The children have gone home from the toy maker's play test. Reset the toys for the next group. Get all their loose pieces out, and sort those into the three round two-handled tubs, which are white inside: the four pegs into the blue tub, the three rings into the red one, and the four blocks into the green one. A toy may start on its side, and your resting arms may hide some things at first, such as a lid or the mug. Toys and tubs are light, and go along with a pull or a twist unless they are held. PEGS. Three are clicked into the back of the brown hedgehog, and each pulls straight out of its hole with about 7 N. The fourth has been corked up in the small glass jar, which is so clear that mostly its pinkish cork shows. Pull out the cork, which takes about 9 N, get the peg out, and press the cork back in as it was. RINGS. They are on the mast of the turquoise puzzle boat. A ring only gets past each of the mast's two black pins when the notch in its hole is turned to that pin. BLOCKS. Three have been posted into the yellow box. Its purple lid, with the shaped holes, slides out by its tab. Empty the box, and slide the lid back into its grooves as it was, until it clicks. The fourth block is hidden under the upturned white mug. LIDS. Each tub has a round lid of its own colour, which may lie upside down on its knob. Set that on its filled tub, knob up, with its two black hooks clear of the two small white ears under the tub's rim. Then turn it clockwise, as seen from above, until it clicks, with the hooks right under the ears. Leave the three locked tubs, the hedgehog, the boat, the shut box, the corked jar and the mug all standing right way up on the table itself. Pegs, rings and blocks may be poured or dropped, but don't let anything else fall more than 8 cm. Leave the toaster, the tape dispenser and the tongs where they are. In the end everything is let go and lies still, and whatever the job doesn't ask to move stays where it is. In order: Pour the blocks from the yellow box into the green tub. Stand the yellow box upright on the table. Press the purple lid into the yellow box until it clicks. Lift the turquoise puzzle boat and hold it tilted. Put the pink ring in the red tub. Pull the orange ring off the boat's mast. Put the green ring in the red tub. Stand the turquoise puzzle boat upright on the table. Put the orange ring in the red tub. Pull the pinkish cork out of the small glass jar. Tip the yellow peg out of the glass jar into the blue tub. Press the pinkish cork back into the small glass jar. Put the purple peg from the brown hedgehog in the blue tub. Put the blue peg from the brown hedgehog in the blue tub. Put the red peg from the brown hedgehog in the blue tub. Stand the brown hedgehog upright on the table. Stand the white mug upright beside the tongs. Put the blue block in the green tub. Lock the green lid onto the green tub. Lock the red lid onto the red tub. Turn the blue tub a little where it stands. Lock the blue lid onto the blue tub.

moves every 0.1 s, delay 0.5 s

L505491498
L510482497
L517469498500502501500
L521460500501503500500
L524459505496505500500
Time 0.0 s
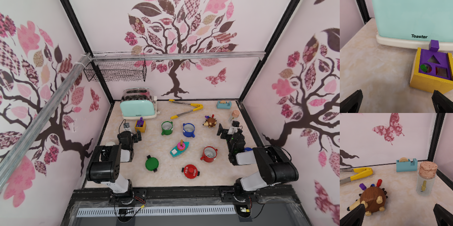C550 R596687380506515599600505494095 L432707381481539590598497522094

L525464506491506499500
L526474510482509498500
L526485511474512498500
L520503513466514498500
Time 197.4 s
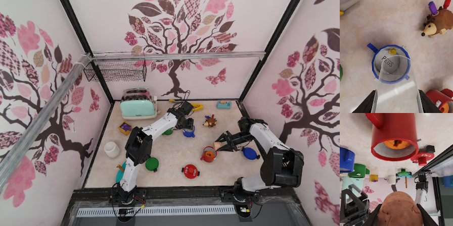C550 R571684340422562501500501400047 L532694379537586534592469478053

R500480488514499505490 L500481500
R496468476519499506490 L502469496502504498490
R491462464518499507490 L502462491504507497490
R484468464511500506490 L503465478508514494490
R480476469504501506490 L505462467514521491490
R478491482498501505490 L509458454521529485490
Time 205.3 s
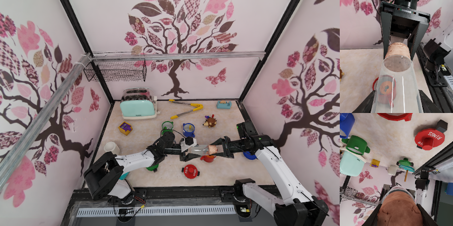C550 R559671328419556518498528404047 L542673327598517503503499400053

R497498500 L501497500
R497498500 L501497500
R497498500 L501497500
R497497500 L501498500
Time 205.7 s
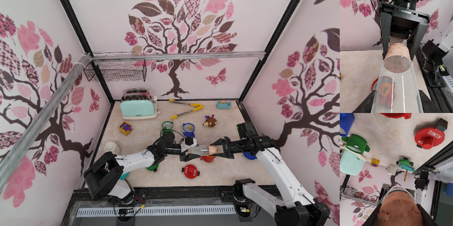C550 R558670328419556518499529404047 L543673326599517501501499400053

R498497499 L501498500
R499498499
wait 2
R498498498499502500490 L501499499
R495496497499504499490 L502498498501501500490
R492496495499502505490 L503497498
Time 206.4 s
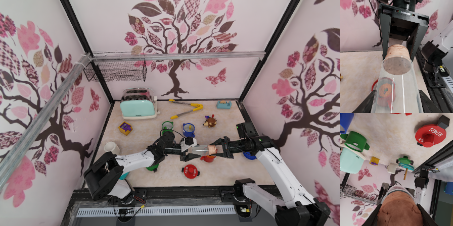C550 R557670328418555518499530404047 L543672326599516501501500400053

R490495493500500512490 L504496497501501499490
R489497497501494513490 L505495498502501499490
R490497500502488512490 L505493498
R490494503501487505490 L505492500503500498490
R488490501501487502490 L506489498504501496490
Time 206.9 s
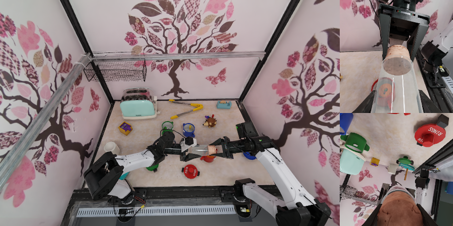C550 R557669327420556519497528404047 L543672326599515500500499400053

R487485496501493499490 L507486495505504495490
R487486491499499497490 L508487491505505495490
R487489487500501500490 L508489489505506496490
R487490486502502505490 L508489489505505496490
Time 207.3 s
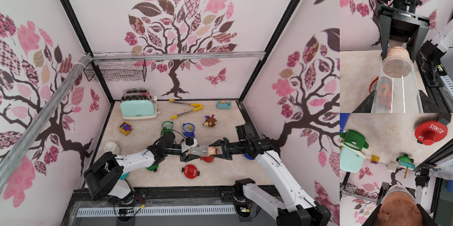C550 R556672328416553515499527404047 L543673326598518501502497400053

R488493489502498511490 L508489492505504496490
R488495493502494514490 L508490494505502497490
R488493497500491513490 L508490497505501497490
R487490499500490511490 L508488499505500496490
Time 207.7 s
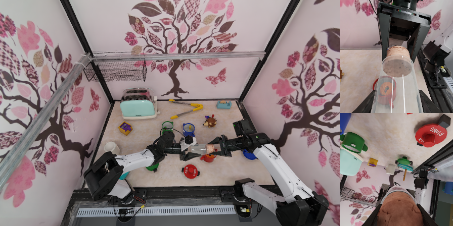C550 R555670328421559517500527404047 L542672327599517501502497400053

R493493501501494507490 L505490501504499496490
R498495503502497503490 L502492502504499497490
R500495503503499502490 L501494502504499497490
R502497504502500500490 L500496504503498498490
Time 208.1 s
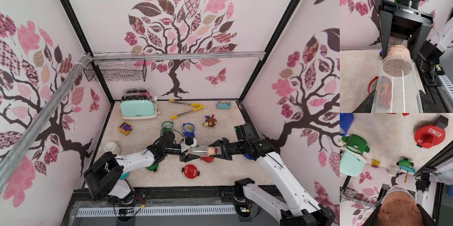C550 R556670326421557520497529404047 L542673325598518498499496400053

R502497504 L499497504503498498490
R503498504502501500490 L498498504503498499490
R504498504 L498499503502498499490
R504499503 L498499503
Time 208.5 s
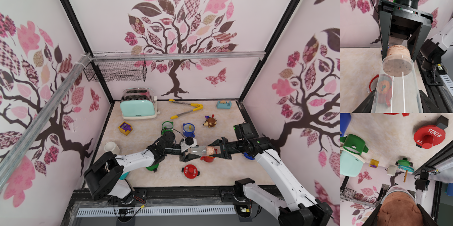C550 R555671327420557518499528404047 L542674326598518500501496400053

R503499503 L498499503
R503499502 L498499503
R501498501 L499498502502499499490
R499497500501499501490 L500497501503499498490
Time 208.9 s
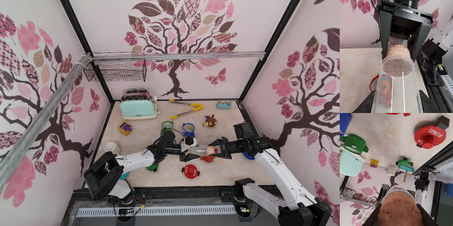C550 R555671327420557518499528404047 L542674326598518500501496400053

R499497500 L500497501503499498490
R500498501 L500497501
R500497501 L500497501
R500497501 L500497501
R500497501 L500497501
R500498501 L500498501
L499498500
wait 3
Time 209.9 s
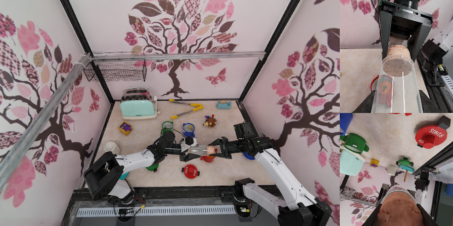C550 R556671328420557518499530404047 L542673327598518501502497400053

hold
L500499500500500500524
L500499500500500500524
L500500500500500501522
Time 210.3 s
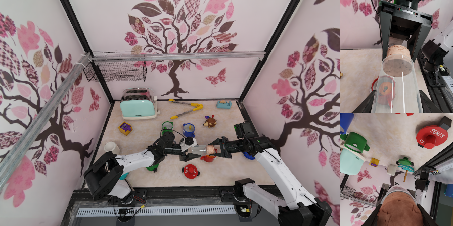C550 R556670328420557518500530405047 L542673327599517502502498400053

L498512500495500505500
L498520500493500508500
L498521500492500508500
L498521499493500508500
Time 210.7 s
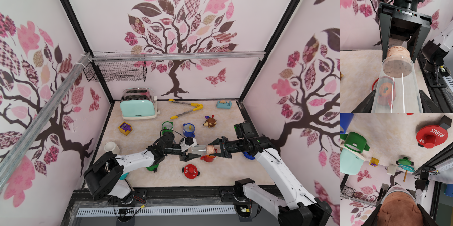C550 R555671328419556517500529404047 L543669327599512502502503400075

L487517497493501508500
L476512495495503506500
L465506496496502505500
L458504498497500504500
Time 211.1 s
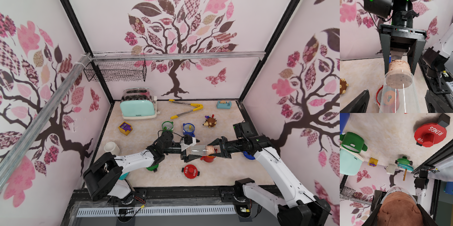C550 R555671328419556516500528404047 L543667327600510502502505400076

R508502506503501496490 L470509496496500504500
R516502511506501493490 L484516493495502505500
R527504518506503488490 L494520493494503505500
R535504523506503483490 L495520495494502505500
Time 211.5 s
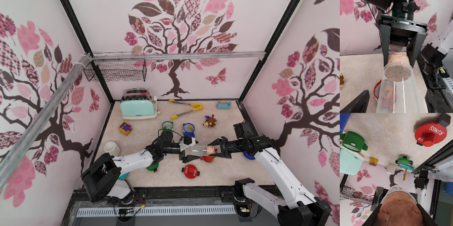C550 R555670328419556517500528404047 L539668327599513502501503400076

R546507528505505476490 L495518496495501505500
R555510531503506471490 L495518497495501505500
R563512535502507465490 L496515498496500504500
R567514537500507462490 L497509499497500502500
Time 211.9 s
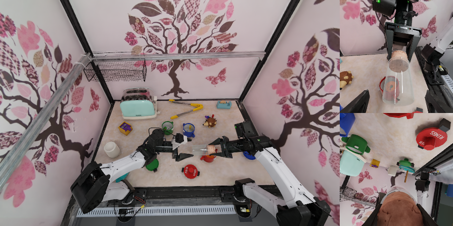C550 R559671331422559521498531405047 L532665327599512502502503400076

R566514537499506461490 L499504499
R565513536498506461490
R565512535496505460490
R567511536495505459490
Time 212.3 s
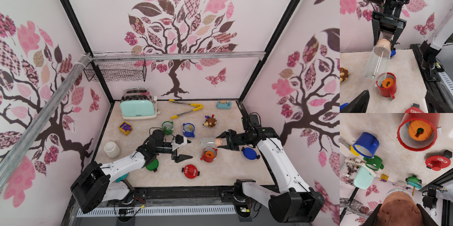C550 R574671342440574531496536407047 L531669326599516501501500400076

R570512540493504456490
R573512542491504453490
R573514545489502452490
R572514545488502451490
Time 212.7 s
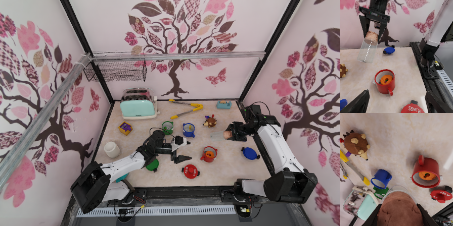C550 R590673355472590534503536407047 L531670326599516501501499400076

R562519542487500456490
R553522538487499461490
R537524527489498471490
R526525518492498478490
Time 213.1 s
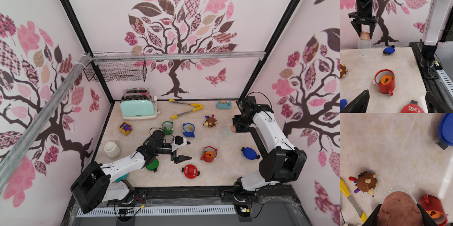C550 R608677370510596527510526404047 L531670326599516501501499400076

R517518508495498485490
R511515504497499489490
R508515499496499491490
R507517497495499492490
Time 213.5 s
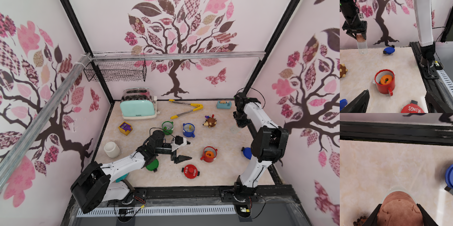C550 R622686384541590516516510402047 L531670326599516501501499400076

R506517497495499493490
R506516496495499493490
R506512496495499493490
R506509496495499493490
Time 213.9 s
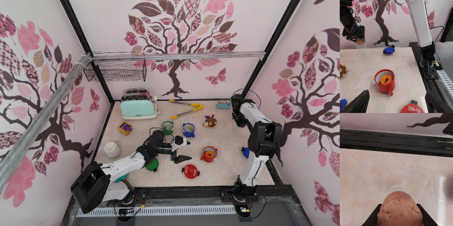C550 R624690386546587516517509402047 L531670326599516501501499400076

R506507496495499493523
R506506495494499493523
R505507494494499493520
R505507494493499494500
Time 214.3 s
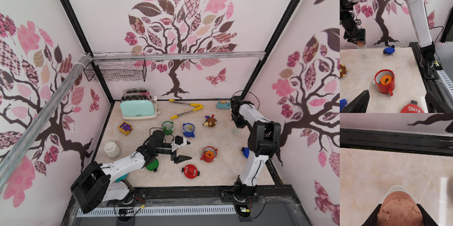C550 R624694387547587516517510402047 L531670326599516501501499400076

R503507494494499495500
R503506494495499497500
R501503495497499498500
R501500496
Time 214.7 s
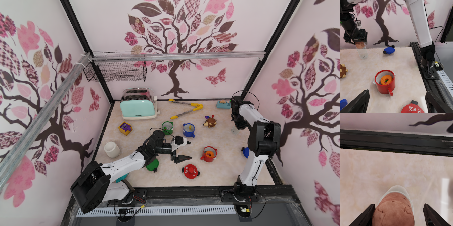C550 R625694387548586517517510402068 L531670326599516501501499400076

R500500497
hold
hold
hold
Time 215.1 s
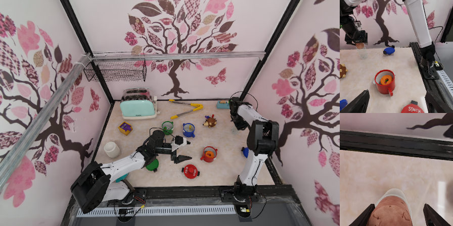C550 R626695386552584514518505402068 L531670326599516501501499400076

hold
hold
hold
hold
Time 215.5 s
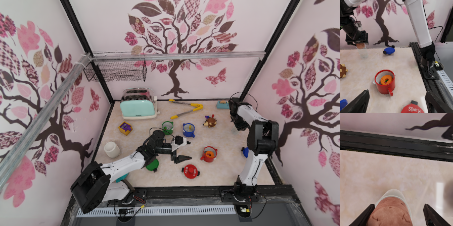C550 R626696386552584513519504402068 L531670326599516501501499400076

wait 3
R497489502
R494479504
R492468506
R490460510
R487461510500499501500
R485464508497497502500
R472478511487479505493
R460491514477461507493
R447505518471444508493
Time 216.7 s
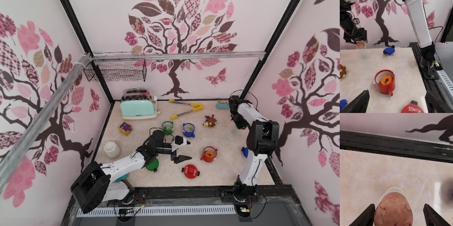C550 R624688387552584514520504402068 L531670326599516501501499400076

R441513522470435509500
R441519523472431509495
R442521525475429509500
R443523526480427508495
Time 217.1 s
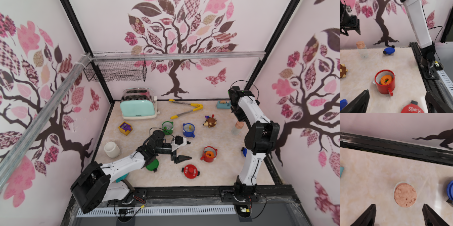C550 R617675392548586519534501406062 L531670326599516501501499400076

R442523527483425508500
R442524527488426507500
R442524531492428507500
R449524528496437507500
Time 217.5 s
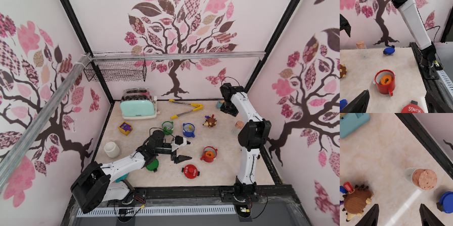C550 R600678399529594519584484448056 L531670326599516501501499400076

R455521528499446507500
R466517523501461506500
R473512521502472505500
R481508516503483505500
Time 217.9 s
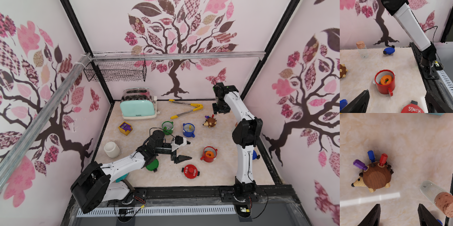C550 R583684404511598516597486518053 L531670326599516501501499400076

R486506513503490504500
R490506510502495504500
R491506509501497504500
R491506509501498504500
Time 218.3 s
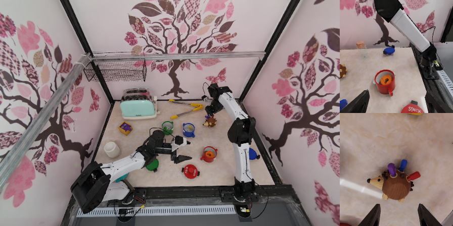C550 R573689409502599514581490558053 L531670326599516501501499400076

R491506509501499504500
R493506507501499503500
R495504505
R496501504
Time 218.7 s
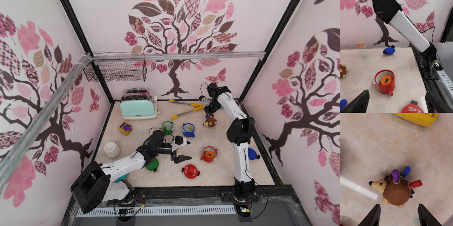C550 R572689410500599515577490563053 L531670326599516501501499400076

R498500502
hold
hold
hold
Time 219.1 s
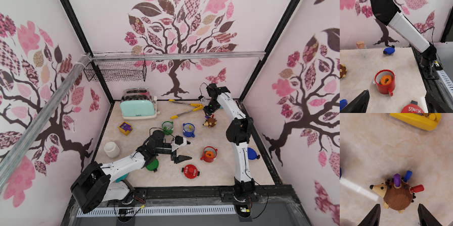C550 R570690411497599516576492564053 L531670326599516501501499400076

hold
R501510502
R501520503501502499500
R501532505
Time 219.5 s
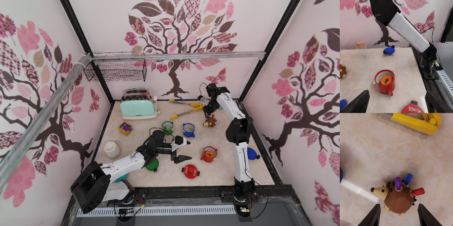C550 R569690412496599517576492565053 L531670326599516501501499400076

R500535505
R500525510503502500500
R500523512504502500500
R501521510503502500500
R502523506
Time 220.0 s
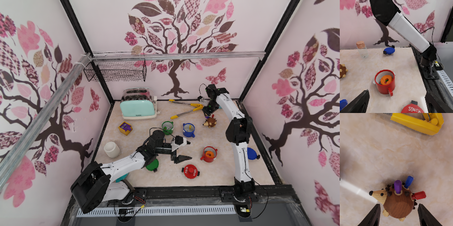C550 R569697412497599514576493565053 L531670326599516501501499400076

R502518503
R503511501
R503506500
R503505498
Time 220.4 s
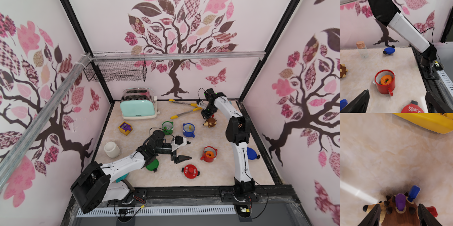C550 R569704414496598517576491565053 L531670326599516501501499400076

R504505497
R504505497
R503504497
R503502498
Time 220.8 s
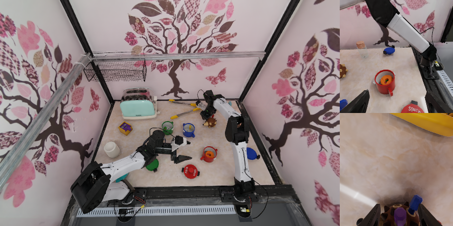C550 R568707416496598518576491564053 L531670326599516501501499400076

R502501498
R502500499
hold
hold
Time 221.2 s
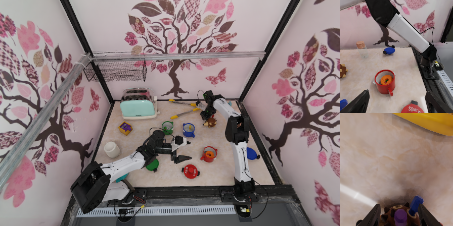C550 R569708415496598518576491564053 L531670326599516501501499400076

hold
hold
R501499500500500500460
R501499500500500500460
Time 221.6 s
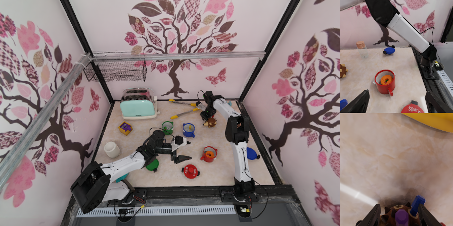C550 R569709415497598517577492563053 L531670326599516501501499400076

R500499500500500500466
R500499500500500500485
R499499500500500500488
R499499500500500500488
R499499500500500500488
hold
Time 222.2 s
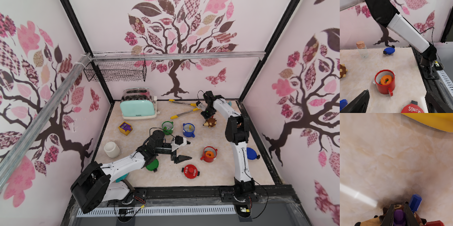C550 R569708415498598518577491563013 L531670326599516501501499400076

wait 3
R500489500 L499498499513500503500
R500479500 L498496498525500506500
R499467499500502502490 L498495494541504513506
R498460496500503503490 L499489491553508517506
R494461480495515509490 L502493492559513524509
R490464464489526514490 L502505494559516530506
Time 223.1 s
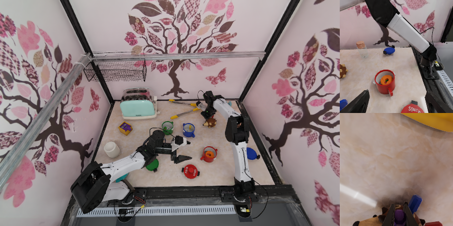C550 R569708415498598517577491563013 L531670326599517501501500400076

R487470445483536518490 L504519499555519536509
R484464435482543520490 L505529502551521540506
R483461428482546519490 L505534505542520538505
R481462427481548518490 L503533504535519534500
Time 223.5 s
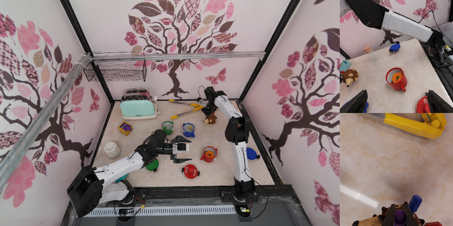C550 R569697416496598519580492560013 L532667325596527505493543410084

R481471430480546515490 L500526503524515526500
R481481433479544513490 L501519501516512519500
R483488436478541511490 L498511499509508512500
R485489439478539509490 L497506498505505507500
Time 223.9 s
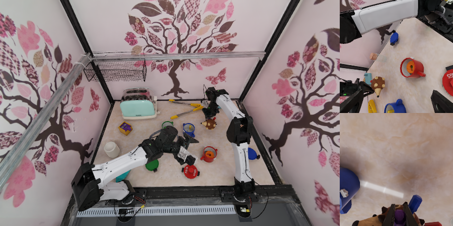C550 R567693399485599502596514525013 L536670326584553509459574446092

R486489441478538508490 L497502496502503504500
R486489441478538507490 L498500496500502502500
R486490442478536505490 L499499496
R486491445478535504490 L500499496
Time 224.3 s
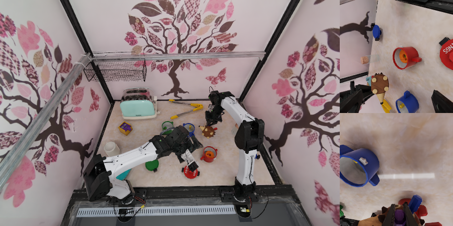C550 R565689379473596491594524477013 L537677328573568511438572468093

R486493446477534503490 L500498496
R488496444476535503490 L500499497
R489497447476532502490 L500500497
R490497450478529501490
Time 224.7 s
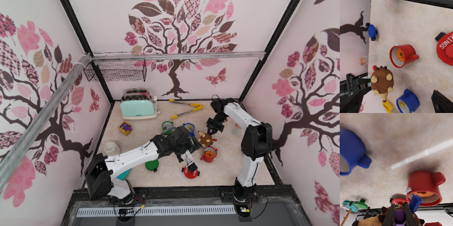C550 R564690361465591481578517440013 L536678328571570512436570470093

R491497461483521501490
R492497467487515502490
R493496479492509502490
R494494486496505503490
